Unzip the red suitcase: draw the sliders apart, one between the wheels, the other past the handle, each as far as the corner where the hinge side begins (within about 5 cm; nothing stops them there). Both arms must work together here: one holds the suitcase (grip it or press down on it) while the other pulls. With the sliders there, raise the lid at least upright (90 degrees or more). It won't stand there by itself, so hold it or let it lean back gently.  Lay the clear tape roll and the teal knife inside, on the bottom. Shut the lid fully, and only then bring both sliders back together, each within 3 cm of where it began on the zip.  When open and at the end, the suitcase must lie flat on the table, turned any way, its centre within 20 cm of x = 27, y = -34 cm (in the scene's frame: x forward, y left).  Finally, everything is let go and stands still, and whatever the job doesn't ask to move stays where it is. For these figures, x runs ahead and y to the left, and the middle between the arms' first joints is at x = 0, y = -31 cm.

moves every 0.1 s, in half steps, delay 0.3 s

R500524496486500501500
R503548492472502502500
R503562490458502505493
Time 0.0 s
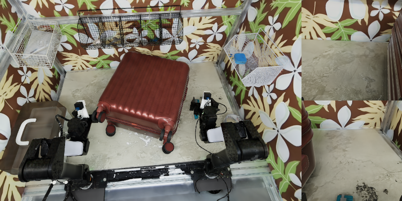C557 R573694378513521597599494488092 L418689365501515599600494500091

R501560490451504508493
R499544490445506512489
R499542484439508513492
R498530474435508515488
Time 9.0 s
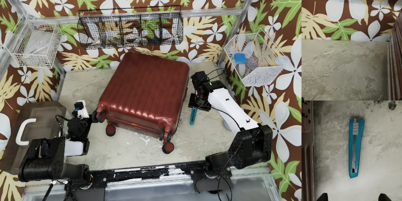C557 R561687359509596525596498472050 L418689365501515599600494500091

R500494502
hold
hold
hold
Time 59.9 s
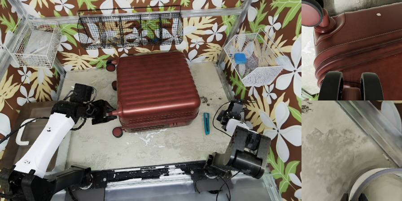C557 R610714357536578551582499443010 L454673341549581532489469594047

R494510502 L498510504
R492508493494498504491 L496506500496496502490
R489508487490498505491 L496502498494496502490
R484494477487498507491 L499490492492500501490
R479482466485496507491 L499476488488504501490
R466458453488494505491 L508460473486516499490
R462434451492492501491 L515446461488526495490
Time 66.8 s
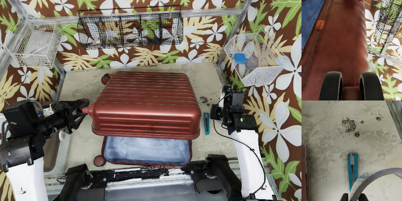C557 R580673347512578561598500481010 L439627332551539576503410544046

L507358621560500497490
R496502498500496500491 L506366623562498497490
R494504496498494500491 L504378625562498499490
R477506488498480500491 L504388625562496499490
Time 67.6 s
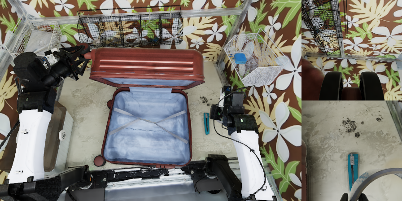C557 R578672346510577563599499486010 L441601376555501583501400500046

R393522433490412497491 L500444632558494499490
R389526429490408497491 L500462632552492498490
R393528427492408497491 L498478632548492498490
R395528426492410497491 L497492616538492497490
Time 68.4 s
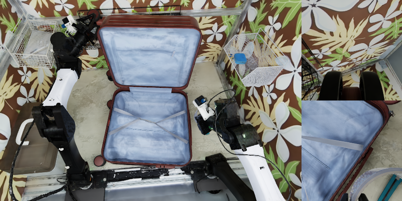C557 R548669332462574555578494562010 L443600423557465575499409459046

R401544428496408500491 L494496520500492498490
R399548430498408500491 L495494510498492498490
R401548432500408502491 L495492510498492498490
R408556441500416504491 L495492510498492498490
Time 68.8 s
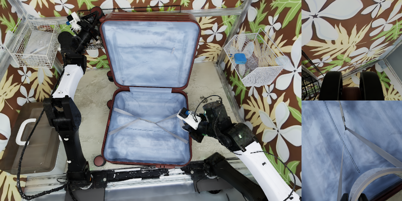C557 R533672322443575533542493590010 L444602429557462573498411454046

R416564447500422506491 L495492510498492498490
R431578456500440506491 L493492508500492498490
R445588464498452506491 L494492506500492498490
R466594473498470506491 L494492504502492498490
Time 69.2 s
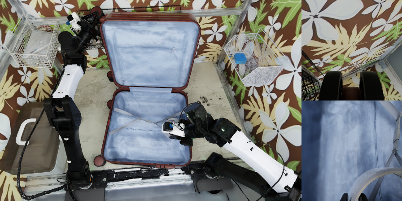C557 R519680314436576506500492600010 L444602430557462573498411455046

R479596480496482506491 L492492503502492498490
R493588481494488504491 L492492503502492498490
R500580480490490501491 L492492503502492498490
R504562478490492501491 L492492503504492498490
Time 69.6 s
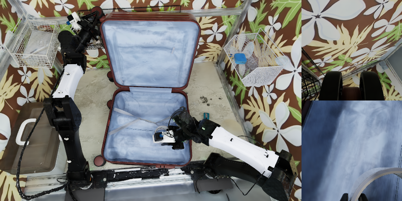C557 R513694311437577496484493598010 L444602430557463574499410456046

R508552475488492499491 L492492503504492498490
R510540473488494499491 L492492503504492498490
R512536473486494497491 L492492503504492498490
R512528473486494497491 L492492501504494498490
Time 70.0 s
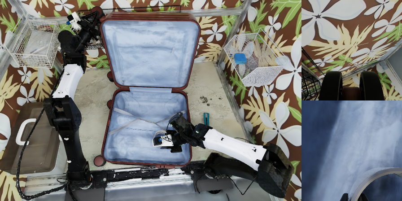C557 R513704310438578494483494598010 L444603430557463574499410456046

R512524473486494497491 L492492501504494500490
R512522473486494497491 L492492499504496500490
R512522473486494497491 L492492499504496500490
R512522473486494497491 L494490498
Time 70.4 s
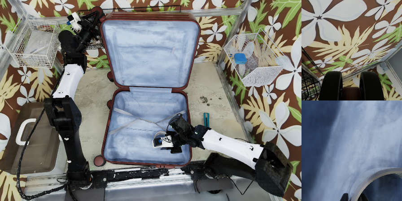C557 R513706310438578494483494598010 L444603431556463574499410457046

R512522473486494497491 L496490498
R512518477488496497491 L498492496
R509510483492496499491 L498490496
R505504490 L498490496
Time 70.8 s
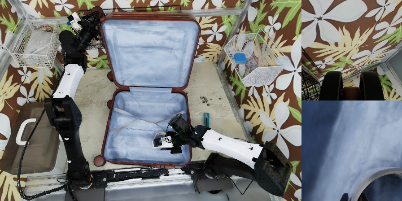C557 R513707309438578491481497598010 L444603431555463575499410457046

R504502494 L498490496
R504502498 L498490494
R504502498 L498490494
R504502500 L498490494
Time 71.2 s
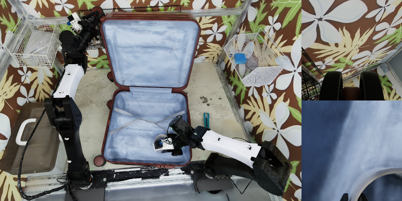C557 R514708307438578487479499598010 L444603431555463575499410457046

L498490494
L498490494
L498492494
L498492494
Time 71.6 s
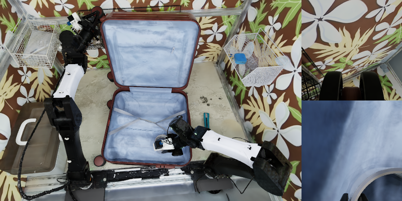C557 R514708306439578487479500598010 L444603431555463575499410457046

L498492494
L498492494
R498500500 L498492494
R500500498500500500526 L498492496
R500498498500500500525 L498492496
R504498494498498498519 L498492496
R509498489496498496500 L498492496
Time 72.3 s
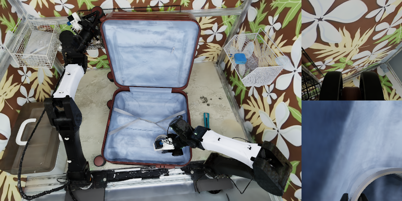C557 R514709306439578487479500598015 L444603431555463575499410457046

R521486484493496491500 L498492496
R530474480491496491500 L498492496
R537448485491498491500 L498492496
R539426491491502491500 L498492496
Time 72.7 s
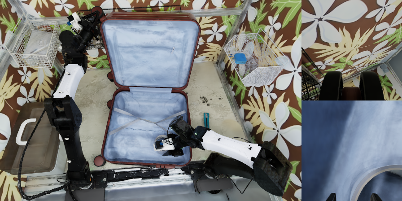C557 R515709305440579485479502598034 L444603431555463575499410457046

R546414504491516491500 L500492496
R551416512489528489500 L500494496
R564430525487548487500 L500494496
R570442534485562485500 L498494496
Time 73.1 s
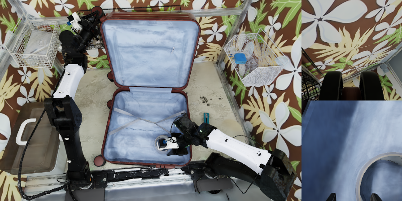C557 R520699306441580486482504598034 L444603431555463575499410457046

R579456544483576483507 L500494496
R584464553485584481507 L500494496
R588470557486590479506 L500494496
R590472557488590479500 L500494496
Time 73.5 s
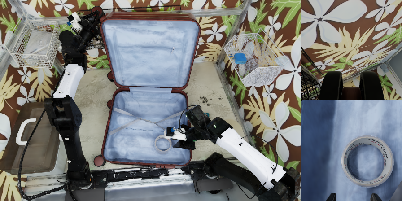C557 R529688313441581501511507599037 L444603431555463575499410457046

R594478560488592479505 L500494496
R598480560489592481500 L500494496
R602486560489592481505 L500494496
R606488558489592481500 L500494496
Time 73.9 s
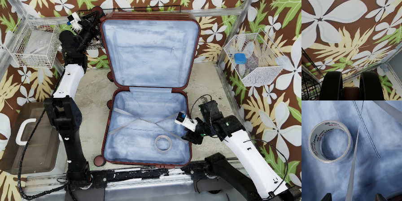C557 R542684323453586521554510583044 L444603431555463575499410457046

R608492559488594479500 L500494496
R610496557488594479500 L500494496
R610498555487592481500 L500494496
R612496555491590481500 L500496496
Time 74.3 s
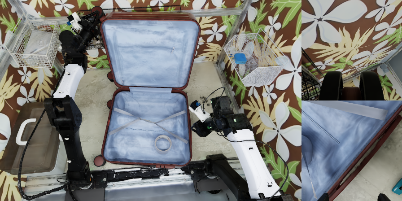C557 R557683332472590534587508549048 L444603431555463575499410457046

R598494552495578484500 L500496496
R584490549497566484500 L500496496
R561490539499544488500 L500496496
R544490532501530490500 L500496496
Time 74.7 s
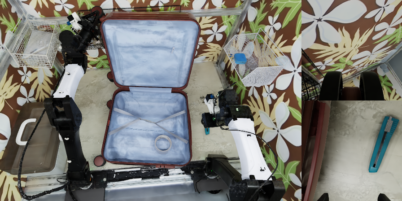C557 R573686338493595531600505507048 L444603431554463575499410456046

R529488520503518490500 L500496498
R521486516505510492500 L500496496
R517484515505508492500 L500496498
R515484515505506492500 L500496498
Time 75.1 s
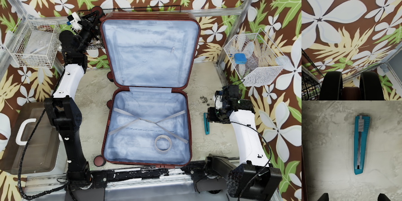C557 R578687341500596528599503490048 L444603431555463575499410456046

R515484515505506492500 L500496498
R515484515505506492500 L500496498
R511488511504504494500 L500496498
R508494507 L500496498
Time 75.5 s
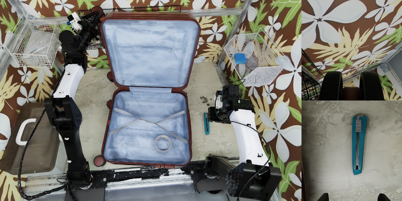C557 R579686342501596528599502489048 L444603431555463575499410456046

R504498502
L502496498
L502496496
L504496496
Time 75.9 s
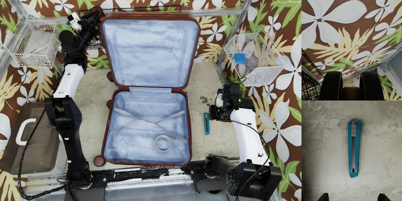C557 R580685343504595530599500487048 L443603431554463575499410456046

L504496496
R501506514506500498500 L504498496
R504514526512500499500 L504496496
R505540537514500497500 L504496496
R505568539514502499500 L504498496
R505600537510502499500 L504496496
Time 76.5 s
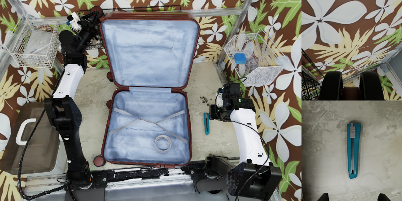C557 R581684345505594533599500487048 L443603431554463575499410456046

R505612539510502499500 L504496496
R505616537508500499500 L502496498
R503610532506500498500 L502498498
R504596526504500500500 L502498498
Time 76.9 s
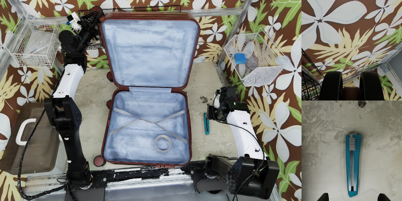C557 R581697349505593536599500486048 L443603431554463575499410456046

R503584518502500500500 L502498498
R499566508498500500500 L502498498
R498554498496500502500 L502498498
R499542492 L502498498
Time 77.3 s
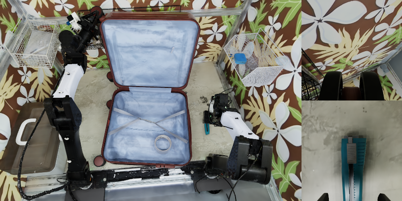C557 R582714352505594534599500486048 L443603431554463575499410456046

R497534484494500502500 L502498498
R496528480492500501500 L502498498
R496522480492500501500 L502498498
R496520480492500501494 L502498498
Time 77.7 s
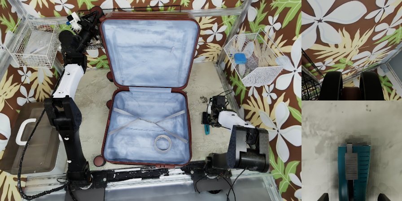C557 R582720354505594533599500486048 L443603431554463575499410456046

R496518480494500502494 L502498498
R496518480494500502488 L502498498
R496516480494500502488 L502498498
R496516480494500502488 L502498498
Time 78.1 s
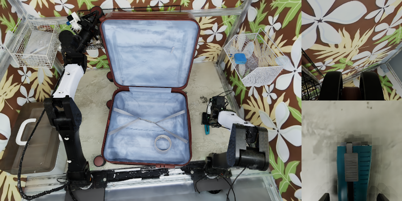C557 R582720353505594533599500486043 L443603431554463575499410456046

R497514482494500502488 L502498498
R497512484494498502488 L502498498
R497512484494498502488 L502498498
R497512484494498502494 L502498498
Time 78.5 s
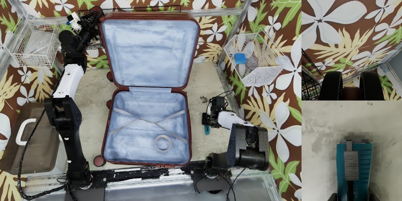C557 R582721353505595532599500486031 L443603431554463575499410456046

R497512486494500502494 L502498498
R497512486494500502494
R497510486496500502504 L502498498
R497512486
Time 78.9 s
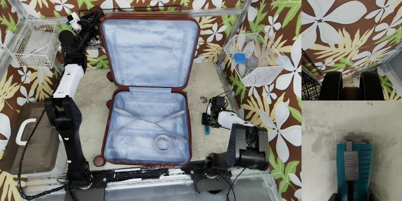C557 R582721353505595532599500486030 L443603431554463575499410456046

R497512486 L502498498
R497512486494498502500
R497510486494498502500
R497510486494498502500
R497512484494500502500
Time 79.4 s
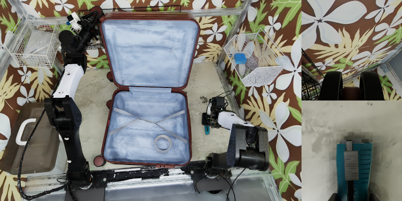C557 R582721353505594533599500486030 L443603431554463575499410456046

R496506476490500501500
R495500467486500503500
R493482461484500501500
R493464457482502501500
R485434457484502499500
R479406466488500497500
R462384471496498496500
R451378464500496494500
R433384455500496498500
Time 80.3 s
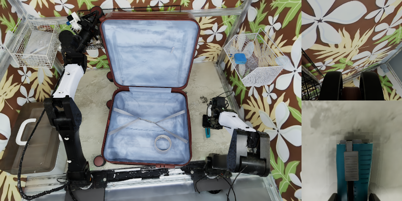C557 R580715346505597525599499485031 L443603431554463575499410456046

R426388452502496500500
R415398455504494502500
R407404459506494506500
R395420462505494508500
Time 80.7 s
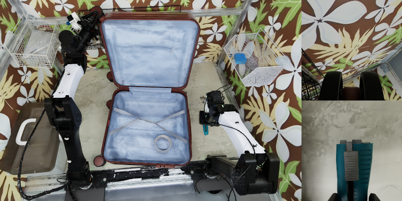C557 R569697343504596529600499492031 L443603431554463575499410456046

R388430467505494510500
R380448471501492510500
R376464474499492508500
R372484474500492506500
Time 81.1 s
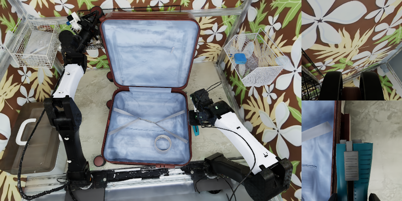C557 R549685337495595532600503505031 L443603431554463575499410456046

R368494472502490504500
R370504470504492502500
R366506473508492503500
R364510473512492503500
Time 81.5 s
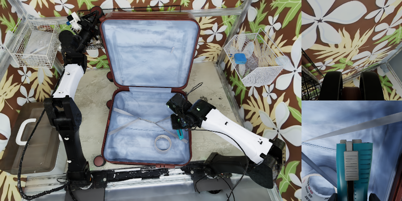C557 R528685331491596527599505517031 L443603431554463575499410456046

R362512473514490505500
R364514475515490507500
R365514479517488509500
R381524487517490513500
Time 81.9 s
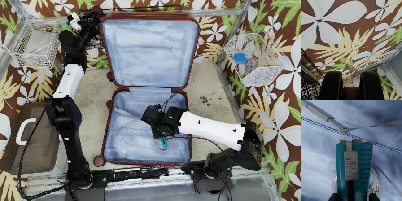C557 R507691323492596525596501527031 L443603431554463575499410456046

R394534492517492515500
R428548498513496513500
R450560502511498511500
R476564504508500507500
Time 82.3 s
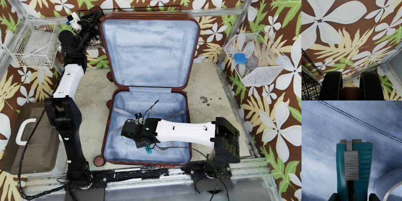C557 R489699317489595528594501535031 L443603431554463575499410456046

R494564504506500500500
R496546504506500500500
R498532504506498498500
R498518504
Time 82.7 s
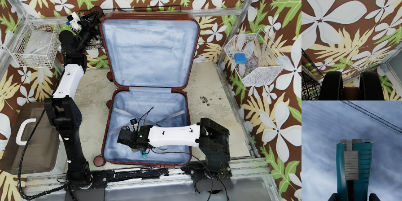C557 R486710317487595529593502535031 L443603431554463575499410456046

R500512504504500498500
R500506504
R500502504
R500500504
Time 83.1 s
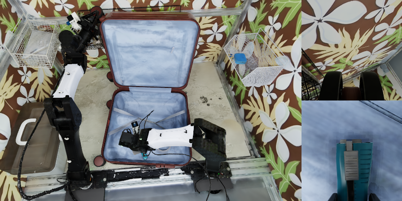C557 R486715316488595529593501535031 L443603431554463575499410456046

R500498504
R500500504
R500498504
R500500504
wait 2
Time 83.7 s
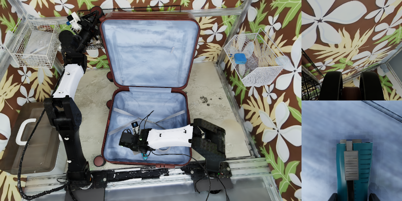C557 R486715317488595529594501535031 L443603431554463575499410456046

hold
hold
hold
hold
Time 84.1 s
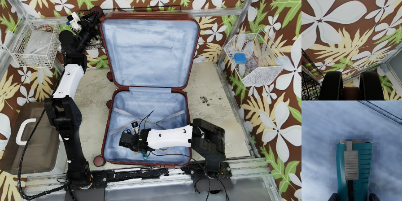C557 R486715317489595530594500535031 L443603431554463575499410456046

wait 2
R498498500500500500520
R500498500500500500520
R504496496498500498514
R506494494
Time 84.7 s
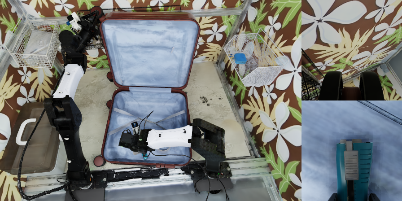C557 R487716317489594531594499535037 L443603431554463575499410456046

R515482489496502496500
R521472486496502494500
R522446480498502494500
R522424476
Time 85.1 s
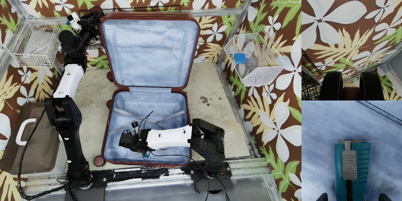C557 R487716317490595531594498535050 L443603431554463575499410456046

R519402485504496506500
R520392496505492512500
R533400519511486519500
R541412535514480523500
